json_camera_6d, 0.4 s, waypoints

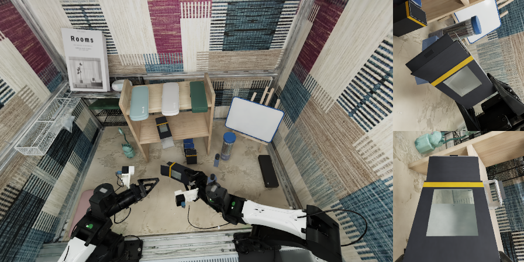R -44 202 719, -71 -37 60, 9 -89 -45, 61. L -178 215 681, 75 -32 58, 40 -47 -79, 92. Camera 900, 0 -64 -77
{"right": {"position": [-0.044, 0.202, 0.719], "rotation": [-0.698, 0.265, -0.665, 0.088, -0.890, -0.447], "gripper": 0.061}, "left": {"position": [-0.178, 0.215, 0.681], "rotation": [-0.523, -0.823, 0.221, 0.404, -0.468, -0.786], "gripper": 0.092}}

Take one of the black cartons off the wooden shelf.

{"right": {"position": [-0.051, 0.199, 0.695], "rotation": [-0.673, 0.465, -0.575, -0.008, -0.782, -0.623], "gripper": 0.059}, "left": {"position": [-0.158, 0.208, 0.685], "rotation": [-0.640, -0.467, 0.610, -0.015, -0.786, -0.618], "gripper": 0.092}}
